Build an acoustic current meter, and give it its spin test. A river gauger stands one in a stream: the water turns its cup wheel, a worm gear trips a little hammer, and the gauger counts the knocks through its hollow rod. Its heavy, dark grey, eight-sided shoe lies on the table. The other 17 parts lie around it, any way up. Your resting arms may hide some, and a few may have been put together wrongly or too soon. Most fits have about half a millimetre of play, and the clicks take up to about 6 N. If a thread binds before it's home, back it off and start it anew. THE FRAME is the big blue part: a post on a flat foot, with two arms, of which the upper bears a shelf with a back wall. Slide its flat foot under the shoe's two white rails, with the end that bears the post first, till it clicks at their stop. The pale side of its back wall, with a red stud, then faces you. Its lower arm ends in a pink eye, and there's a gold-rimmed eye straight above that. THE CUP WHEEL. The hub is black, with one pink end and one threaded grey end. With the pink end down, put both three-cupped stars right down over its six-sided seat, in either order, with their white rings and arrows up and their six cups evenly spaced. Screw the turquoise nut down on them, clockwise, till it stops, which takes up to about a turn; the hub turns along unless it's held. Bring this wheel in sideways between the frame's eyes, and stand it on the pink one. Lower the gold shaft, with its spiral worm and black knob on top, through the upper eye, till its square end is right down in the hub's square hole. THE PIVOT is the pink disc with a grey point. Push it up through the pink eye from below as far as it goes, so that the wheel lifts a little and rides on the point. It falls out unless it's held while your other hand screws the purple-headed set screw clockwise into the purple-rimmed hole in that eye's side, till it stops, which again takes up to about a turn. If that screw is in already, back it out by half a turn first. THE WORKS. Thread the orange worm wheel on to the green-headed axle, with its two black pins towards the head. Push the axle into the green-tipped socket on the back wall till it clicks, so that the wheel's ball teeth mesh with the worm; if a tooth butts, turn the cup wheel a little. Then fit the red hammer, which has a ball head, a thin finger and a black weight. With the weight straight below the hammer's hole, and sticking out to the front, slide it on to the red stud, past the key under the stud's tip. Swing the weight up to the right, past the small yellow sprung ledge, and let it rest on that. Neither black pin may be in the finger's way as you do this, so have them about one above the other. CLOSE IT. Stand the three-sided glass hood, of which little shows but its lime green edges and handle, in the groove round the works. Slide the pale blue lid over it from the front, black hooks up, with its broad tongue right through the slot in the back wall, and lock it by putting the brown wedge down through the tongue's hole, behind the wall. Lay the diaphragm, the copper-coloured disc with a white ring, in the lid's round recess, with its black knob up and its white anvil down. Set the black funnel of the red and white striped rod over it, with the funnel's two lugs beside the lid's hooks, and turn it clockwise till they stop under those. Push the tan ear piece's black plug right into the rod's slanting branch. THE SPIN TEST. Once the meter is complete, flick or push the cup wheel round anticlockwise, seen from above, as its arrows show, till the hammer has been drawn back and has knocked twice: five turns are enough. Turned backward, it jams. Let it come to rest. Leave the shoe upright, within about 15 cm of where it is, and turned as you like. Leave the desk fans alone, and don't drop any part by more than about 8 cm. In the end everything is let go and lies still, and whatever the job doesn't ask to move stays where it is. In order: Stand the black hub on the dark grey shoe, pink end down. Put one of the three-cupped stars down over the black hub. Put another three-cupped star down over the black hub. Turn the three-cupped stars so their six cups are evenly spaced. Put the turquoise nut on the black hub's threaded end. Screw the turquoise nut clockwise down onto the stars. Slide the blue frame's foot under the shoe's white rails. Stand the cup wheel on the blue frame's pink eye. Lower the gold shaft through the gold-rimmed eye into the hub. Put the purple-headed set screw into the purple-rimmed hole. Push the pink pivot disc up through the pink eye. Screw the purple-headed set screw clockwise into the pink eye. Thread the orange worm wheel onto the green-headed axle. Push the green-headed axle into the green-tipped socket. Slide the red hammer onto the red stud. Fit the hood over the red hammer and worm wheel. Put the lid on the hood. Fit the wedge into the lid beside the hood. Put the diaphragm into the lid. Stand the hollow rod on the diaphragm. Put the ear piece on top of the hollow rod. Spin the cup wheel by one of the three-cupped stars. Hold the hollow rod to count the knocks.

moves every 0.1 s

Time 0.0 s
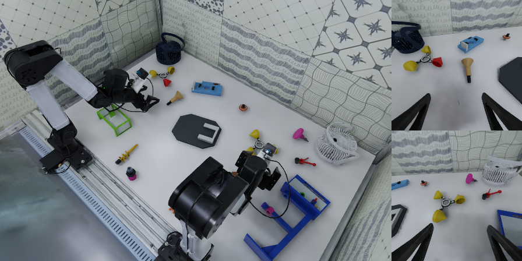C552 R562694373552541575579508440089 L459699456567548556564501423089

R497499498496501503500 L497498497497499503500
R494497495492501505500 L494497495494498506500
R490486492487502509500 L491484492490496510500
R487474492483502511500 L490472491487495512500
R483472489479502513500 L487468487484494515500
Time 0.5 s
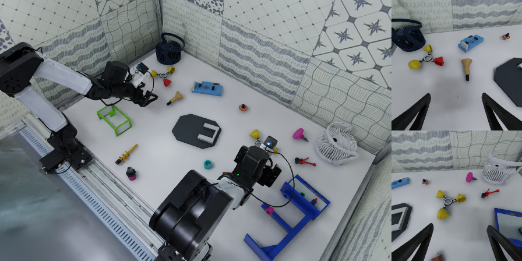C552 R560686373550550571579507439089 L458691454563555554566499424089

R478481482475502517500 L480476482481494519500
R474493475470503520500 L474487477477494524500
R472498472468503522500 L470491475476494526500
R471493471469503521500 L469487475477494525500
R472488470470503520500 L469484474477493524500
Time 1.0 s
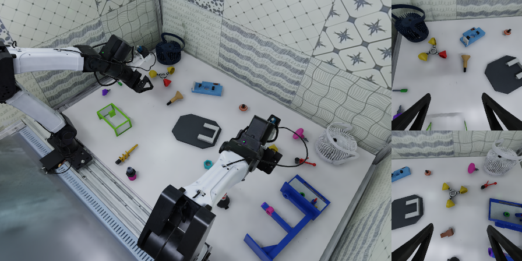C552 R553673371539574554578505437089 L454677450547577544570497429089

R472488470470503520500 L469483474477494525500
R471488469469503520500 L469483474477494525500
R470486468470503519500 L470481472477495524500
R470483467470502518500 L470480470477495523500
R476486472476502515500 L475484475482496519500
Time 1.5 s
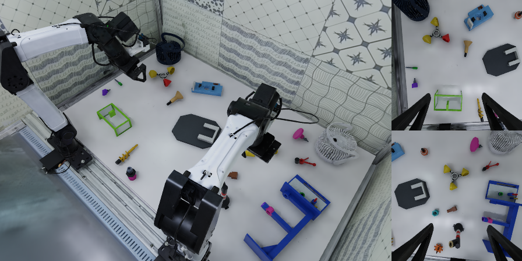C552 R546663367523593530576501436089 L448665446526593527575498434089

R481489477481502511500 L480488481486497514500
R486497480486501508500 L484496485491498510500
R489500484490501505500 L489500488494499507500
R493501488493501503500 L492501491496499505500
R495500492496501502500 L496501494497500503500
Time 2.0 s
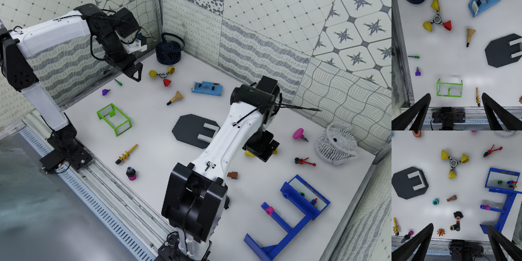C552 R543661363516597519576500435089 L444663442517596520577500436089

R497500495497501501500 L498500495497500502500
R498499496 L499500496
R498499497 L500499497
L500499497
hold
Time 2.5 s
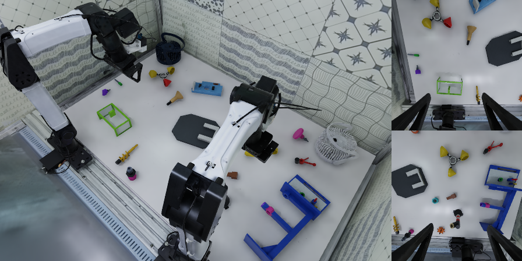C552 R542661362516597516576499435089 L443662441515597518577500436089

hold
hold
hold
hold
L499504494499497501463
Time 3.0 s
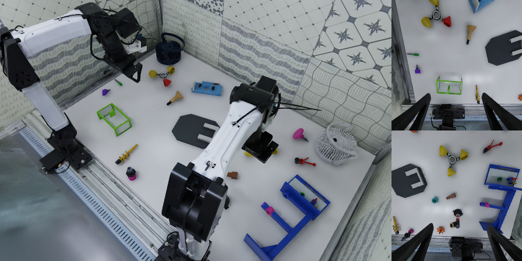C552 R542661362516597516575499434089 L443662441515597518577500436080

L498508486498494501463
L498515473496491502482
L497520464494489503500
L497518464494489502500
L499517465494487501500
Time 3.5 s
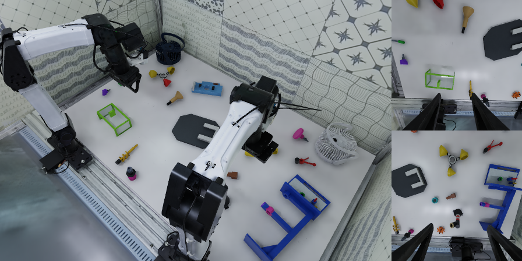C552 R542661362516597516575499434089 L445668429510599512581499442052

L501518464493486500500
L503518463493487499500
L504518462493486499500
L503518462493486500500
L502518463493486500500
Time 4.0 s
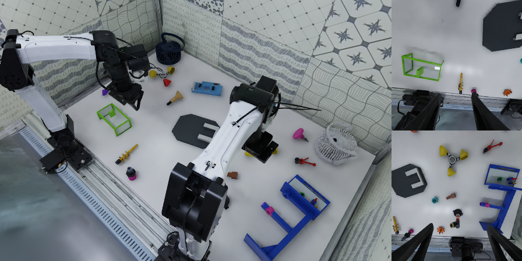C552 R542661362516597516575499434089 L446676413506600503588496452052

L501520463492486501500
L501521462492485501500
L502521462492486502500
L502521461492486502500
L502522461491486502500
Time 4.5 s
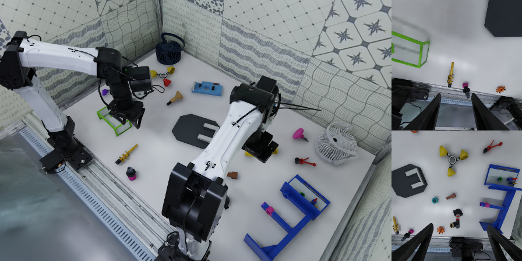C552 R542661362516597516575499434089 L447683397503600494593495464052

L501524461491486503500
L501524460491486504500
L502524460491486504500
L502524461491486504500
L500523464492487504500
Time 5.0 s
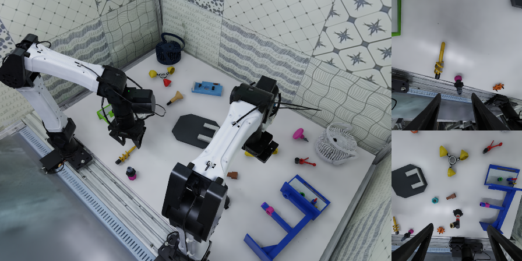C552 R542661362516597516575499434089 L448691381501599484597495476052

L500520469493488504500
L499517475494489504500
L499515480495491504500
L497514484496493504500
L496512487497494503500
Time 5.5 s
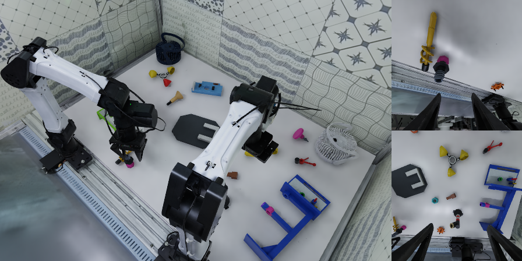C552 R542661362516597516575499434089 L450695371500597477599497486052

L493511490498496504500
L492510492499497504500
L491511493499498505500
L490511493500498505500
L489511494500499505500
